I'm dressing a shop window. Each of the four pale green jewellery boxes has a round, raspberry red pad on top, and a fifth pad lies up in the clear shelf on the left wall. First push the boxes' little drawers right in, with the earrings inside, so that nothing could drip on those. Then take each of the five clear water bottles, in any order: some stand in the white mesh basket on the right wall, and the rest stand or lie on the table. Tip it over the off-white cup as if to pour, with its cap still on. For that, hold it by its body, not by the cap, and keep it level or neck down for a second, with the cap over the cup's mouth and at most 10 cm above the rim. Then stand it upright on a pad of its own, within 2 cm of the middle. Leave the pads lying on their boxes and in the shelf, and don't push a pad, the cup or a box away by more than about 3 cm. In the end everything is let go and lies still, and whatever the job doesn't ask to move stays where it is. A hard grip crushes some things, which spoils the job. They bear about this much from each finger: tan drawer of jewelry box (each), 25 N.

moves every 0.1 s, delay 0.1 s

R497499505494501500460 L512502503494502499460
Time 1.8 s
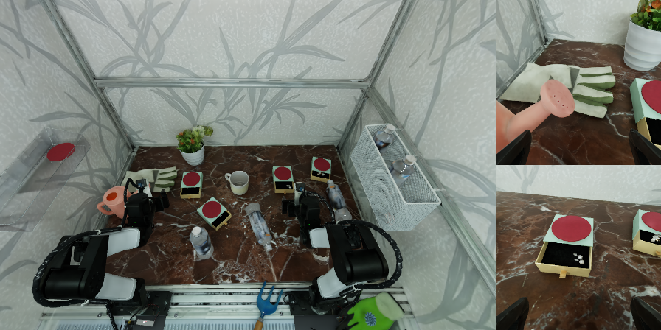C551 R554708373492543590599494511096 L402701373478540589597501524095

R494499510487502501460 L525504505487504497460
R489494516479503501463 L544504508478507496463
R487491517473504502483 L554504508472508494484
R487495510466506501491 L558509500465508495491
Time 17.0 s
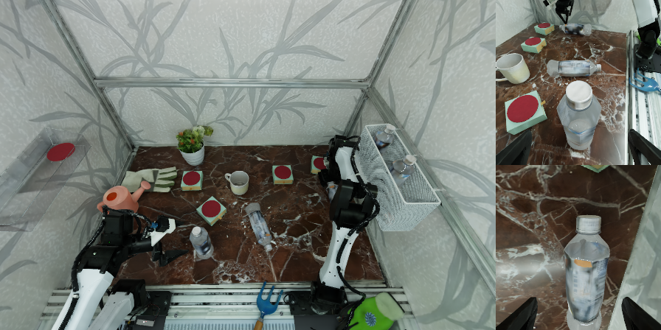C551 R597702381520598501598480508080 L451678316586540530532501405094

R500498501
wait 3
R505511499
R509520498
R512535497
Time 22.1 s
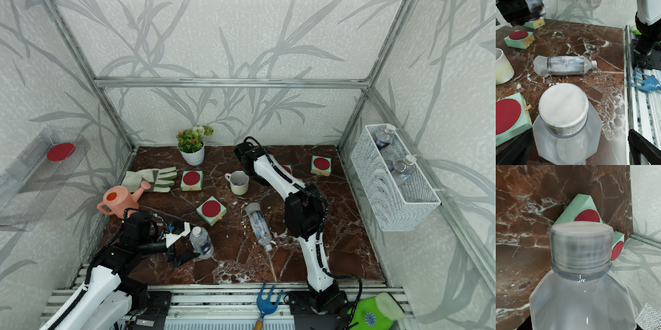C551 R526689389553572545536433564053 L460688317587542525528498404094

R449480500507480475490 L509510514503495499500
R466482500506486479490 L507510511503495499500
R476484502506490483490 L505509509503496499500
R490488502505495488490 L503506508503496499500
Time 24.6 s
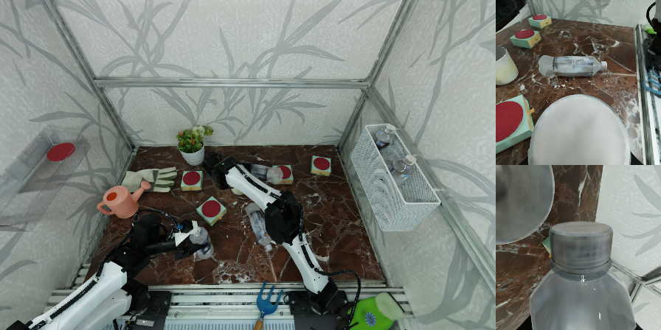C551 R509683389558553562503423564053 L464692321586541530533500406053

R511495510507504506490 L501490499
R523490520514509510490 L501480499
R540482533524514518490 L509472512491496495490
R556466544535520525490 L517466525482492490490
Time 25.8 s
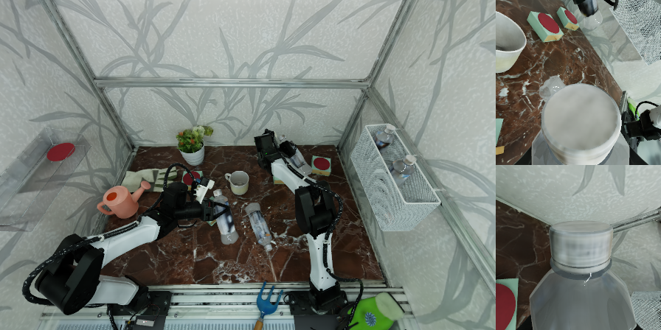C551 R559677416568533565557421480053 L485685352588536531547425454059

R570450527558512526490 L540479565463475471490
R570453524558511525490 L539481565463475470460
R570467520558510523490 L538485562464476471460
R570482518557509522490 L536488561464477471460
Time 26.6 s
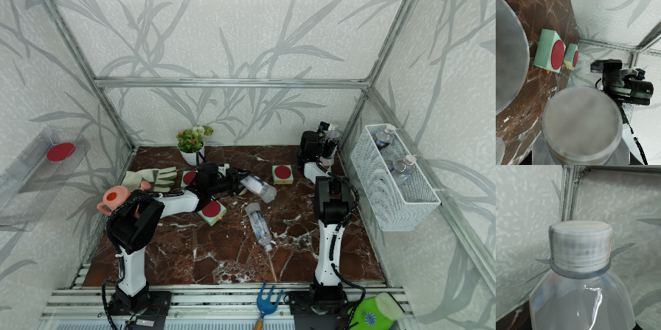C551 R601678426581507559559485421053 L506686384585524546509406533053

R498492502517497503490 L510490519490491489490
R498486501514497502490 L507491513495494493490
R498488501511497501490 L505492508499496495490
R498491501509497501490 L505491507501497497490
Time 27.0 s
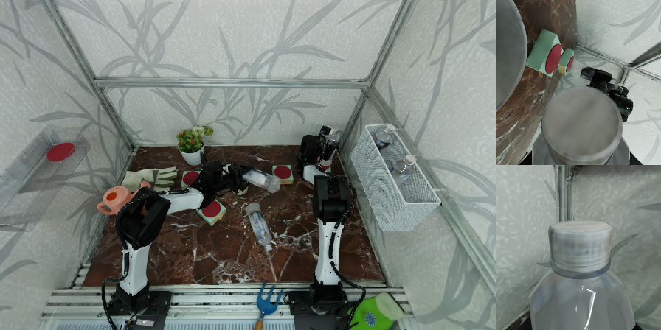C551 R601677426581503559559493420053 L508686387584523549500410543053

R498493501508497501490 L505492507502498497490
R498494501507497501490 L505492506502498498490
R498494501506497501490 L504493505502499498490
R499494501504498500490 L503495503
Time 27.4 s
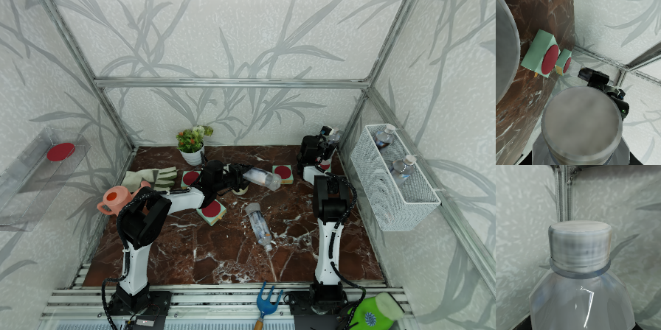C551 R600677427579502561561496421053 L509685389584521550498409542053

R500494500503499500490 L501497502
R500495500
R501497499
R501498499
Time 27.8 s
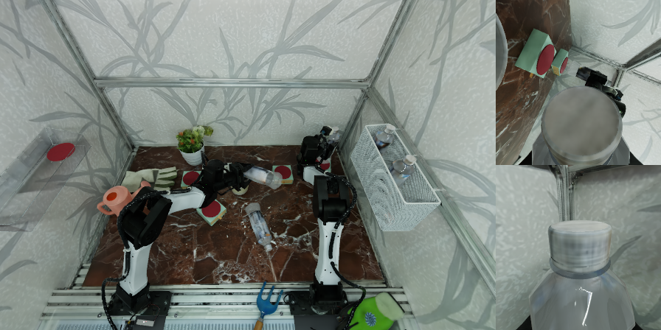C551 R600676427579500562562499421053 L509684389584520551497409541053

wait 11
L488496503506498507490
L476492506511497514490
L458483509519496526490
R500498500 L441471512525494533490
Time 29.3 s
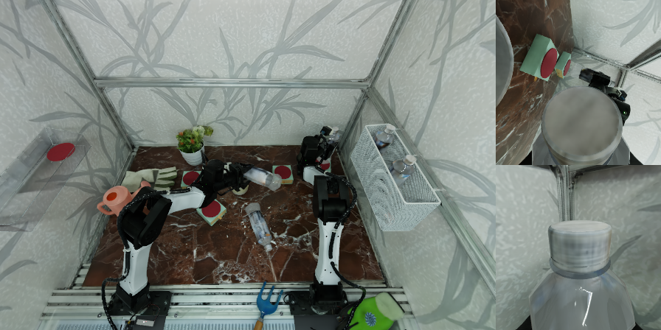C551 R600676427579500562562498421053 L506685390581525552506407536053

R500498500 L430462514530494539490
R500498500 L428466512531494542490
R500498500 L430479510529495546490
R500498500 L431486509527495548490
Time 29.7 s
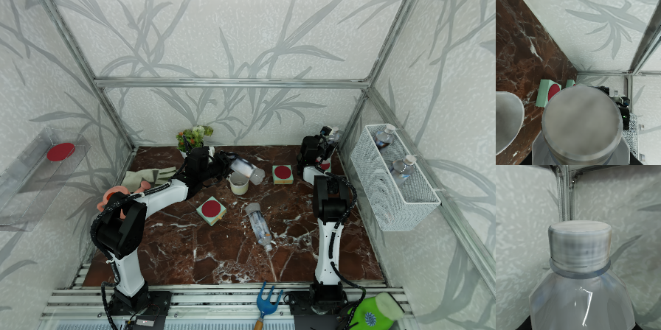C551 R600676427579500562562498421053 L486672396567532567537407507053

R500498500 L429488509526496549490
R500498500 L428484509526496549490
R499503499 L426482509526496549490
R499508499 L426482508526496550490
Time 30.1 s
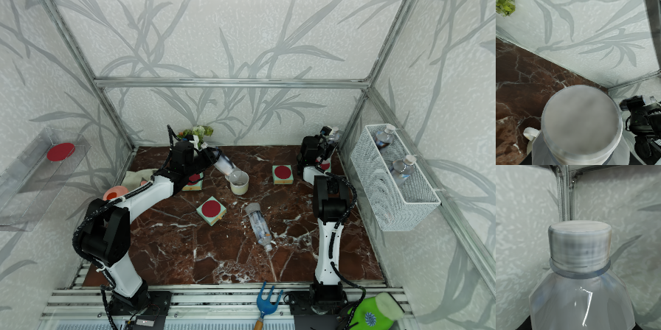C551 R600676427579500562562498421053 L466669402547538580573432489053

R499512499 L427490507525497551490
R499514499 L428498506523497552490
R499515500 L441513504519497545490
R499518501 L455520503517498539490
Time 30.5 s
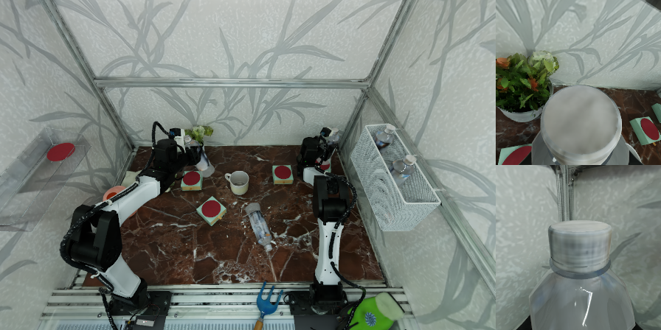C551 R600678426579500562562498421053 L444669406527536589595475481053

R500519502 L474516500513500526490
R500522502 L485510500510500516490
R500523502 L491503501507500509490
R500524502 L493503500504499505490
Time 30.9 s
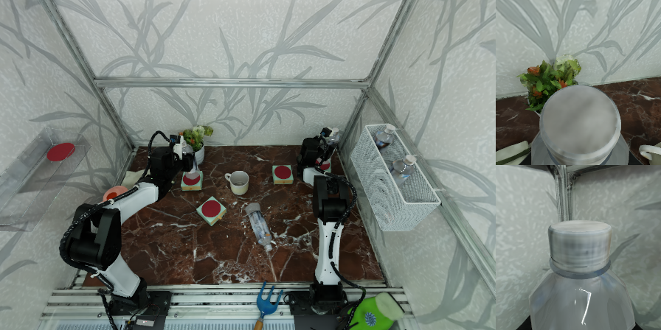C551 R600677426579499562562500421053 L439674406521532592598496479053

R499524503 L493503499502499503490
R500524503 L493505498
R500523502 L494507497
R500515501 L494508497
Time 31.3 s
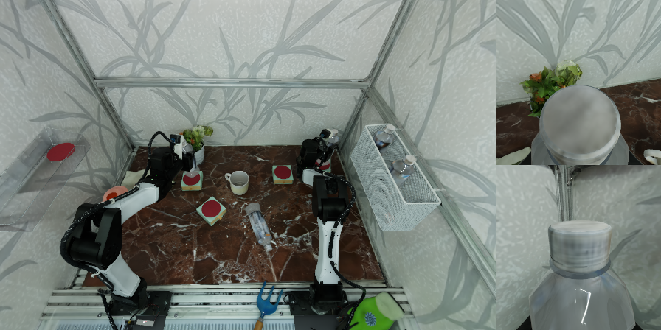C551 R600681427579499562562499421053 L439673407521530593598498479053

R500505500 L495507497
R500506500 L496503498
R500506500 L498500499
R500506500
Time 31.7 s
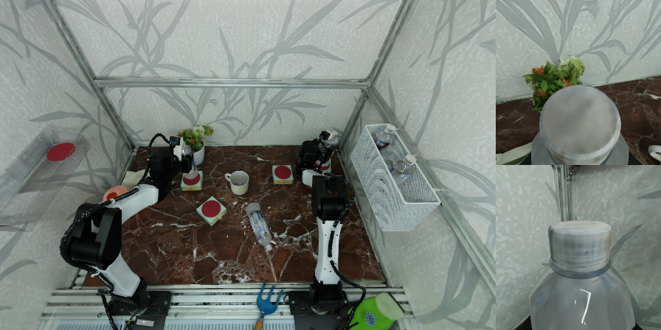C551 R600681426579499561561500421053 L438675406519531593598499480053

R500506500 L500498500
R500505500 L500498500
R500505501
R500505501
R500505501
R500505501
R500505501
R499505501
R499505500 L500505499
R500504500 L500511498
R500505500 L500516498
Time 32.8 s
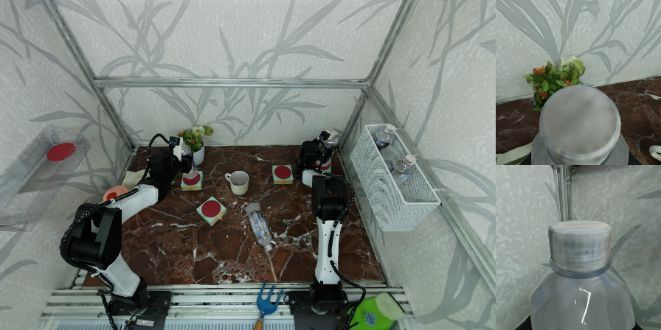C551 R600681426579499561561500421053 L437676406519530593598499480053

R500504500 L501519499
R500504500 L501516501
R500504500 L501516502
R500504500 L501512502
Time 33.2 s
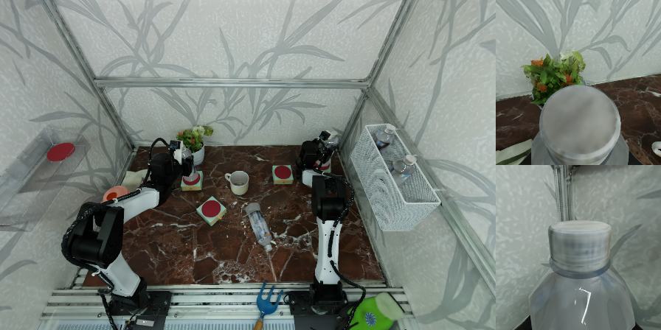C551 R600681426579499561561500421053 L437679405519530593598499480053

R500504500 L501508502
R500504500 L501507501
R500504500 L501507501
R500504500 L501508501
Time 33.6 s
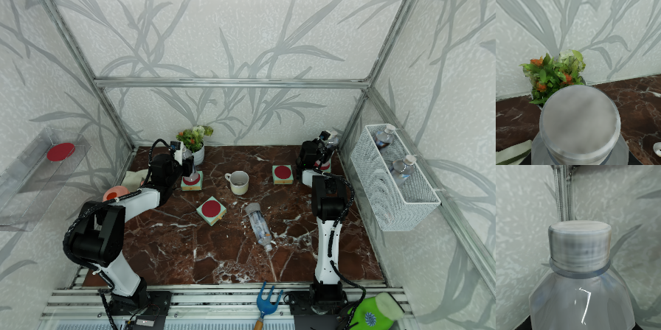C551 R600681426579499561561500421053 L437679406519529594598499480053

R500503500 L501508500
R500503500 L500508500
R500503500 L500506500
R500503500 L500503500
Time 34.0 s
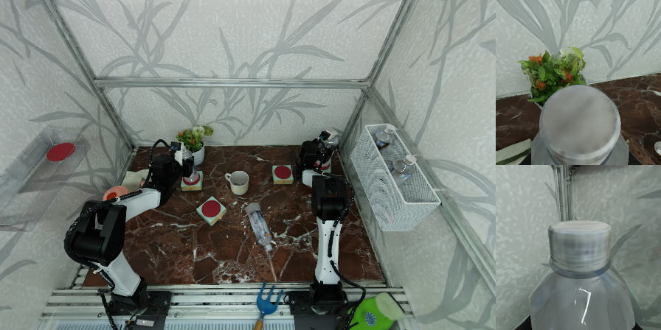C551 R600681426579499561561500421053 L437681406519530593598499480053

R500503500 L500503500
R500503500 L500503500
R499503500 L500503499
R499502500 L500503499
R500503500 L500503499
R500502500 L500503499
R500502500 L500503499
R500502500 L500503499
R500502500 L500503499
R500502500499500500540 L500502500499500500540
R500502500499500500540 L500503500499500500540
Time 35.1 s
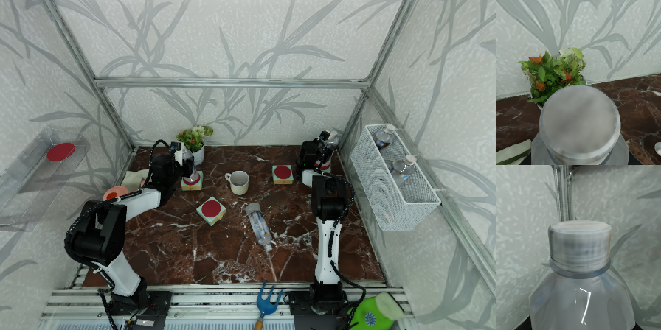C551 R600682426579499561561499421059 L437681406519530594598499480058

R500501500500500500536 L500502500499500500536
R500476501509500500505 L500500500500500500505
R500454502516500500500 L500497500
R500451502517500500500 L500496500
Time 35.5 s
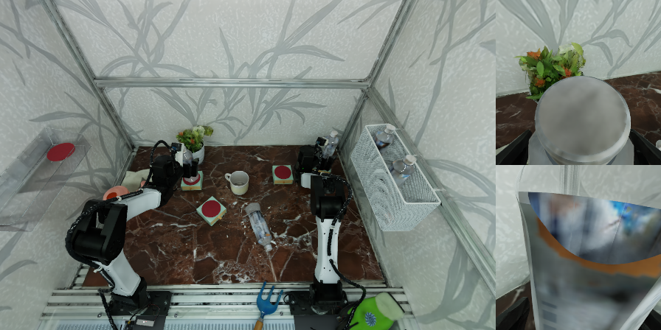C551 R600695426579509561562487422094 L437682406519531593598499480094

R500452502517500500500 L500496500
R500456502515500500500 L500496500
R500465501512500500500 L500496500
R500481500508500500500 L500496500
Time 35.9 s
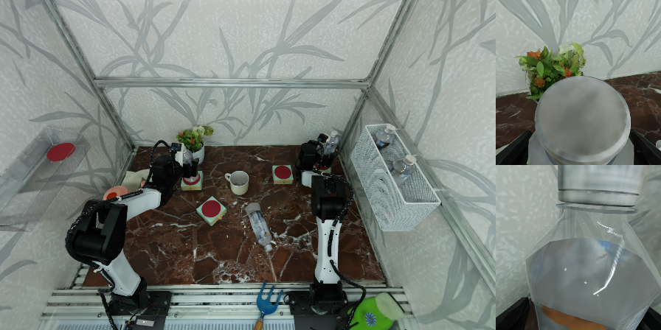C551 R600684427579501562562497421094 L437682406519531593598499480094

R500497499 L500497500
R500507500 L500496500
R500509500 L500497500
R500510500497500500500 L500497500
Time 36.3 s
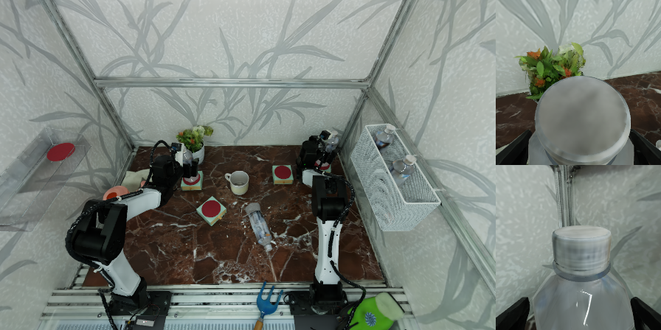C551 R600681427579498562562501421094 L437682406519531593598499480094

R500510500497500500500 L500497500
R500510500497500500500 L500497500
R500510500497500500500 L500497500
R500510500497500500500 L500497500
R500510500497500500500 L500497500
R500509500497500500500 L500497500
R500509500497500500500 L500497500
R500509500 L500497500
R500507500 L500497500
R500506500 L500497500
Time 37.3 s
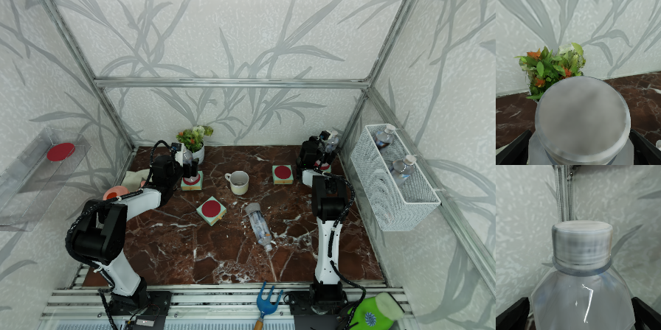C551 R600682426579499562562499421094 L437682406519531593598499480094

R500504500 L500498500
R500502500
hold
hold
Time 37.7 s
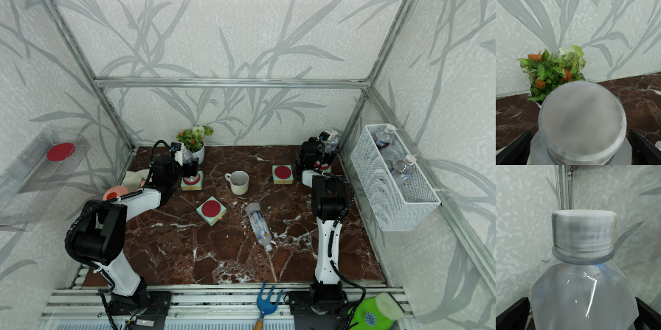C551 R600683426579500562562498421094 L437681406519530593598499480094

hold
R493498495 L498498489
R487496491 L496496478
R477491483 L493492462
R470478479503500501500 L492488454500501501500
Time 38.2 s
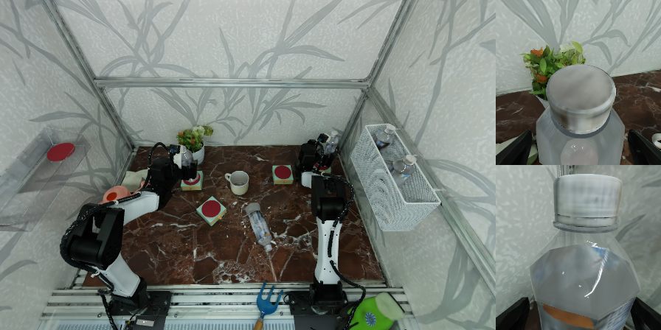C551 R597689425578504563563494422094 L436680399519530593598499480094

R471458473506502501468 L505492448498510509490
R475440470509503502468 L518498446495519518490
R485427465508505504482 L536507452493528526494
R491426462505506505500 L549516457491534531500
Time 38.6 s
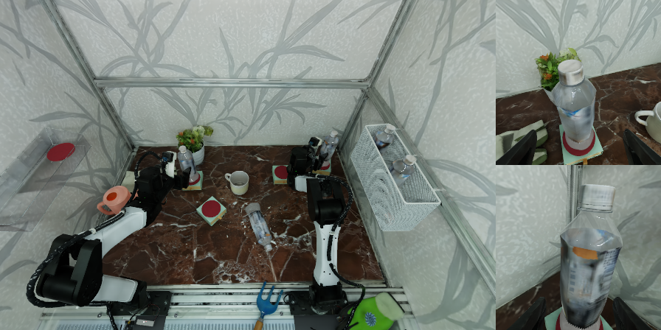C551 R587682417577505563564494423063 L437672384525529592595511471085

R498428460501507506500 L560524463490538533500
R501434458498507506500 L563523468490539534500
R503442456496507506500 L564515473493539533500
R504446455495506505500 L565513476494539532500
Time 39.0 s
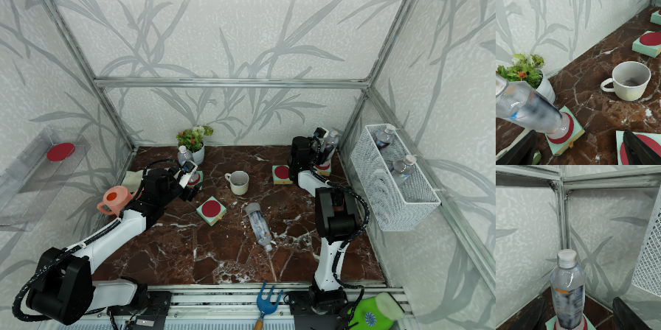C551 R586662407580509560560498420063 L455674374545544578571535439085

R506446454495506505500 L562521474493539533500
R507443452496506505500 L559526472492539533500
R509441449497506505500 L556527468493539533500
R510443446497506505500 L553527465493540533500
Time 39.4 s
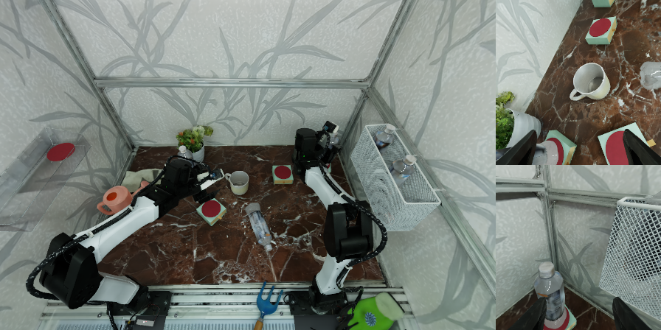C551 R588648395582516556557496418063 L474675369555560559531551419085

R513447443496506505500 L550527460494540533500
R515451441496506505500 L546527457494540533500
R520456438496507506500 L543528454494540533500
R523459436496507506500 L538529453494540534500
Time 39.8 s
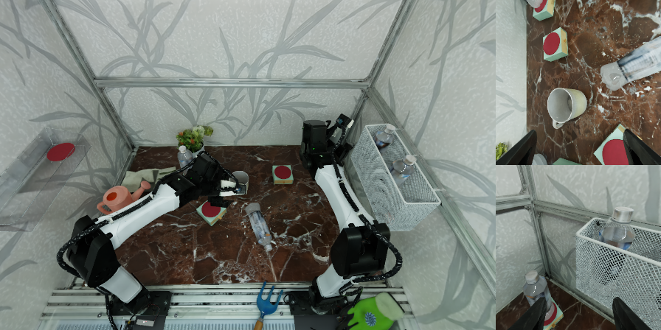C551 R590634382582523552554496416063 L492678359555575537483553417085

R529464435496507508500 L534531453494540534500
R531469435496507509500 L531533452495540535500
R532475440497507510500 L527538452495539536500
R531480444497506510500 L525542453495539537500
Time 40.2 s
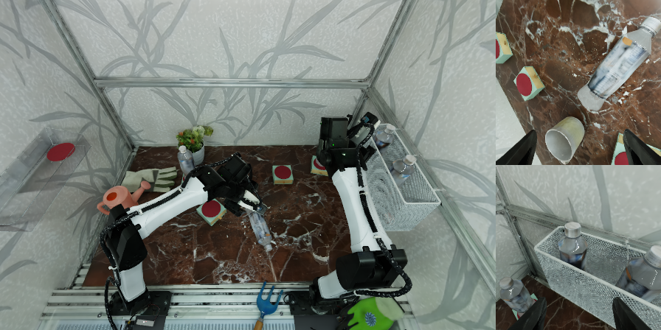C551 R600625365584531544547497412063 L508682348543588519439544434085

R529486453497505509500 L517548459495536535500
R527490460498504509500 L509552464495532533500
R521491470499503507500 L497548471495525529500
R516491477501502506500 L493540477495519524500
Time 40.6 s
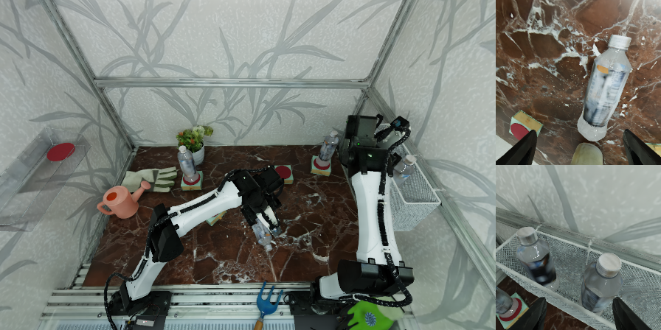C551 R611624355584541536541496409063 L519693340524597509413526459085

R507490484502501504500 L489527482495512518500
R502490488502500502500 L488518486496507513500
R500490491 L487513487496504510500
R500490492 L489512488495503509500
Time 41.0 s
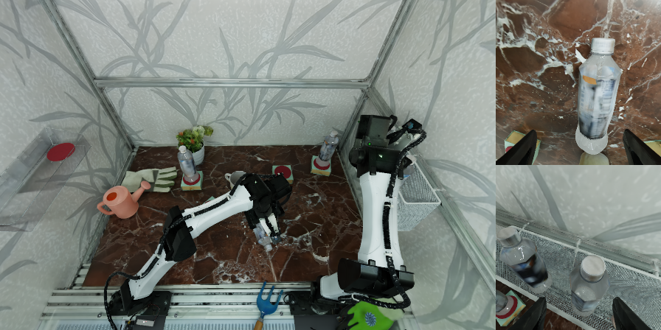C551 R612624352582544535541497409063 L519697339517598508408519467085

R501489492503501499500 L490512487495503508500
R501488492503501499500 L491512487495502508500
R501489493503501499500 L492512489496502507500
R501491493503501499500 L494511491496501506500
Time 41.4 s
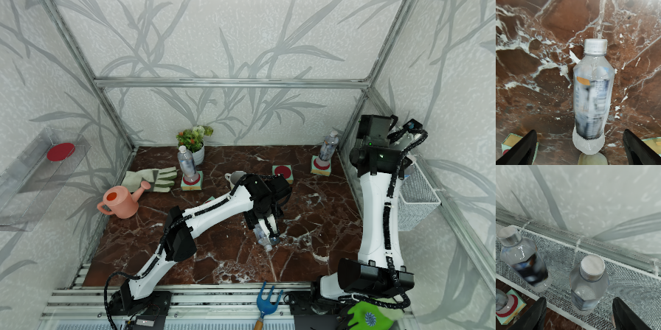C551 R612623352582544536541498409063 L518698337513599506406514468085

R500494495 L496506495498501504500
R500496496 L498501498
R500497497
L501498500
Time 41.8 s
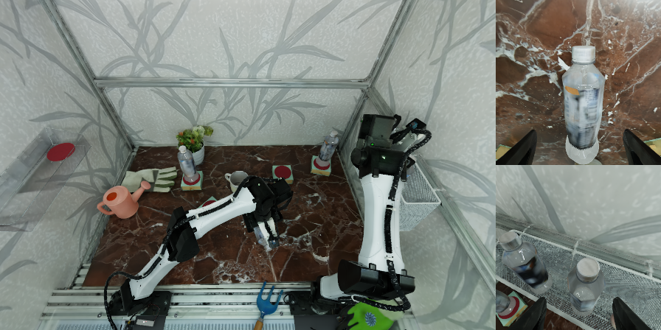C551 R612621351582543536541499409063 L516700336509600503406510469085

hold
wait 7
R508503501 L500510501
R516506502 L500521502
R525510506 L499536501
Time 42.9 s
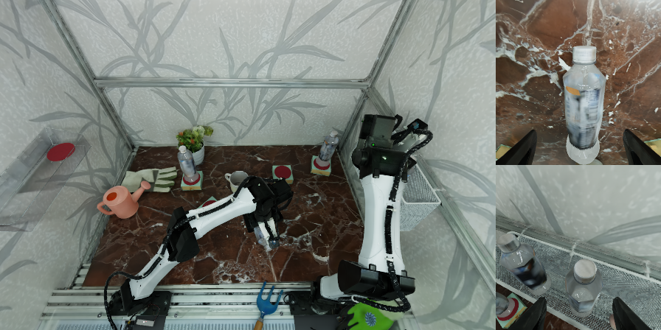C551 R615621349584543534538499407063 L516704336508600503405509469085

R528512513500497500500 L501539503
R525511519501495500500 L505532505502500495500
R521510522501494500500 L509524507503500494500
R515509523501494500500 L509514508503499493500
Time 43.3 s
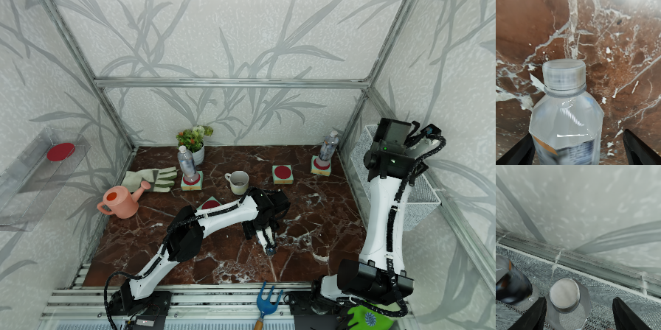C551 R624624349585543532535500407063 L515719335505600501405505469085

R512510522500494500500 L507510507503499494500
R507511520499494500500 L503506504501499497500
R504510517498495501500 L501501503
R501508515498496501500 L501498503
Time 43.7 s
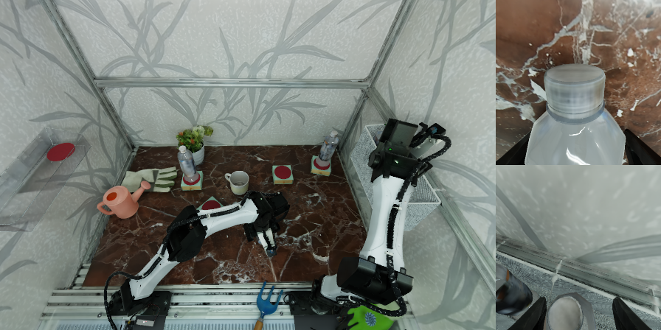C551 R627625351584542534537501407063 L517722336509600503405509469085

R501507514498496501500 L500498503
R501506512499496501500 L499498502
R500505512499496501500 L499498502
R500504510 L499498502
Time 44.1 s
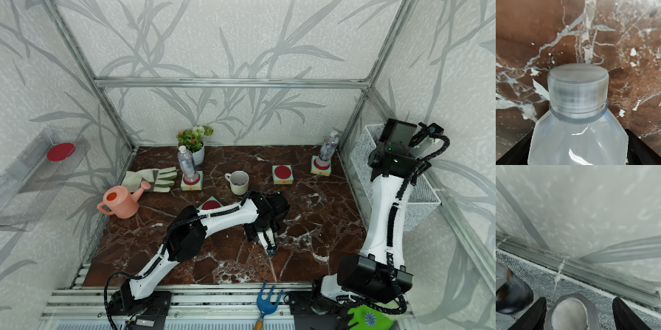C551 R627626353583543535539500408063 L517722336509600503405510469085

R501503507 L499498501
R500500504 L499498500
R500498500 L499498500
R500497499
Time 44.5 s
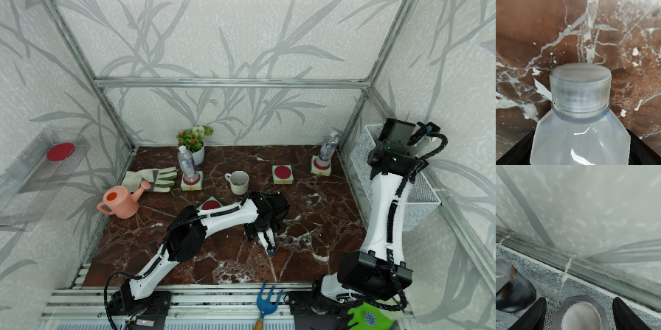C551 R627627355582544536541499409063 L517722336509600503405510469085

R500498499
R500498498
R500498498
R500498499
R500498499
R500498499 L500498500
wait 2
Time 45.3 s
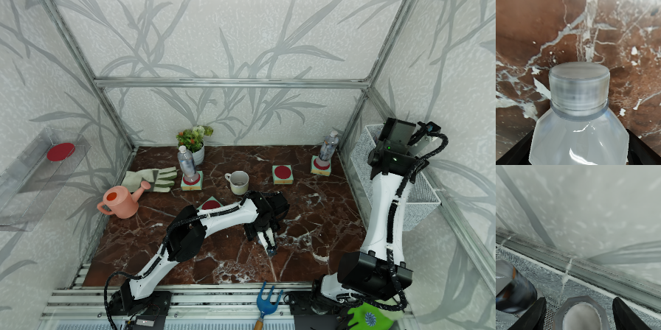C551 R627627355582543537541500409063 L517721336510599503405510469085

hold
hold
hold
R500500499500501500460 L500500500500500500460
R500500499500501500460 L500500500500500500460
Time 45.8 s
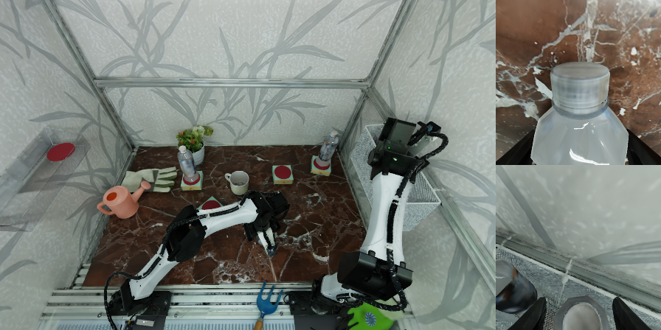C551 R627627355582543537541500409044 L517721336510599503405510469066

R500500499500501500460 L500500500500500500460
R500501499500501500472 L500500500500500500460
R500501499500501500472 L500500500500500500460
R500501499500501500472 L500500500500500500460
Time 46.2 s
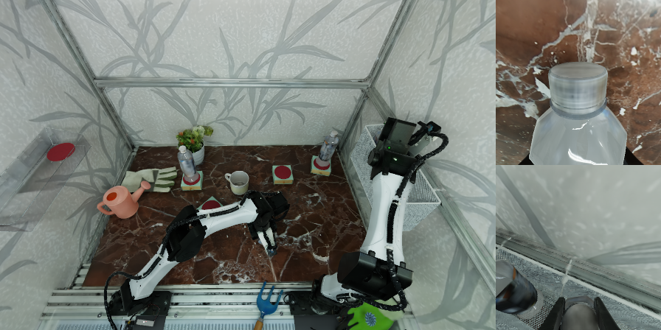C551 R627627355583543537541500409029 L517721336510599503405510469053

R500493499 L499493500
R499484499 L500485500
R496464498501500497490 L497470505504496500490
R494453497501500496490 L496457511507491499490
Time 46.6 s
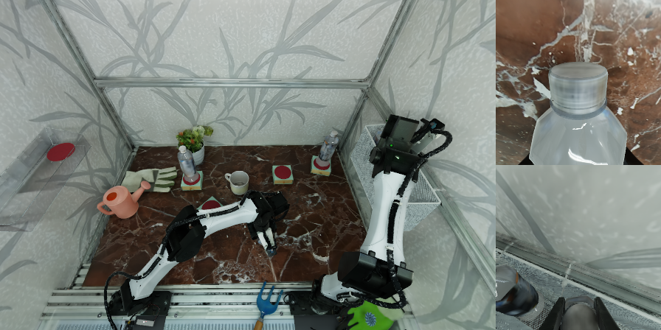C551 R627620354584540537540502408029 L516720335509600503405509469053

R485446493501500491490 L492449521512484498490
R476444490500500487490 L487448530516479499490
R467447486500500482490 L481457539519474500490
R465446483501502479490 L478465545521471501490
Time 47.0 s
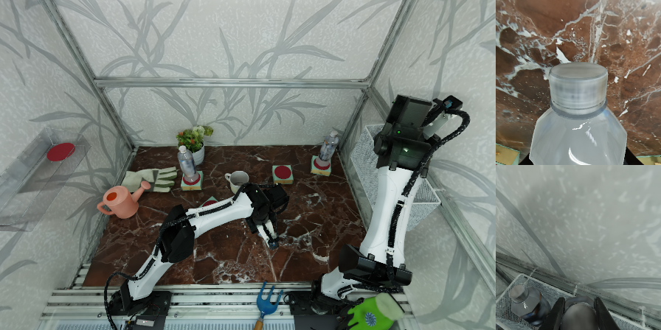C551 R620598352587526541541505409029 L514705341511598515412517456053

R466447483502503478490 L475472548523469502490
R469441480505504479490 L475475549524468501490
R467449478506497483490 L475474550525468500490
R463458479505490487490 L475472552526468499490
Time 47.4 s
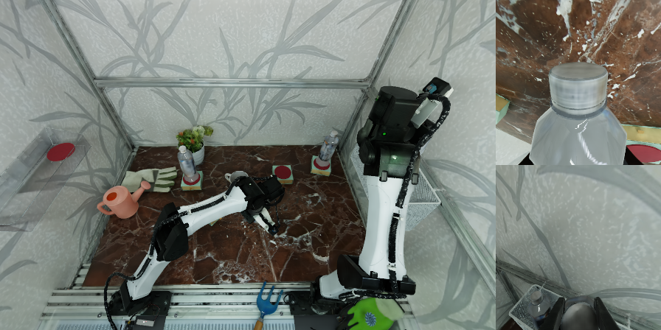C551 R608583349590507543543500410029 L507700353501594534426524437053

R457473480502479493490 L474472552527468498490
R454482482500472496490 L474471552528468498490
R450502493496468499490 L473470551529468497490
R446519503492466500490 L472470551530469497490
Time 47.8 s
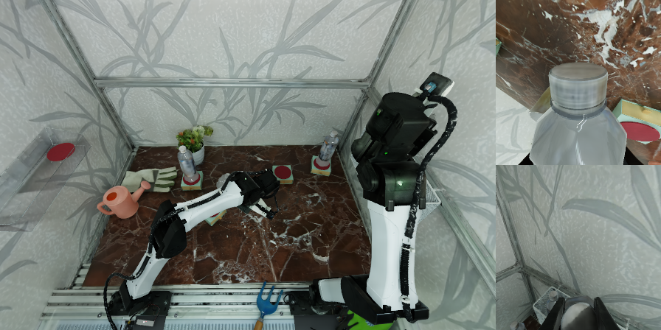C551 R595574340578499562562503422029 L498694365489585551447538425053

R449547522488468500490 L470474550530469497490
R453567537485470500490 L468476549530469498490
R458579546484472501490 L468478547530470498490
R459574548488472504490 L469482545529471499490
